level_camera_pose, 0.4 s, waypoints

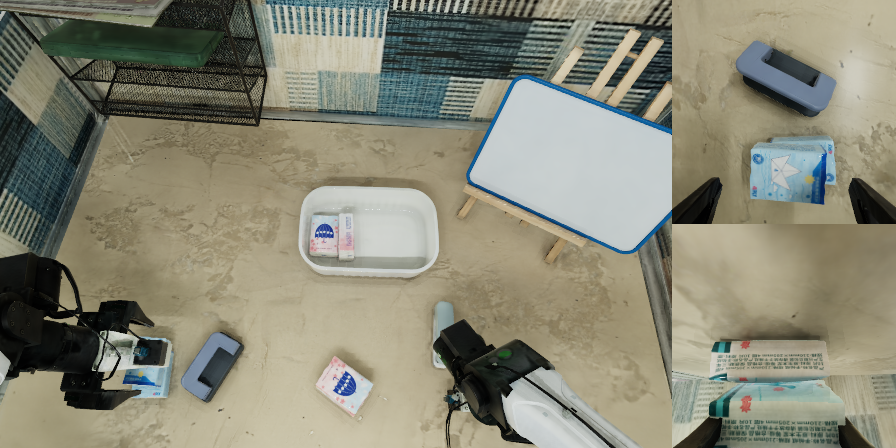R 308 711 34, 66 75 3, 2 -5 100, 63. L -300 664 93, 37 93 4, -6 7 -100, 91. Camera 762, -1 91 42, 100 1 0
R577678258566575503502495600063 L425666273537593504494507400091

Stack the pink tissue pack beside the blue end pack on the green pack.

R577678258565576502502495600092 L425666273537593504494507400092
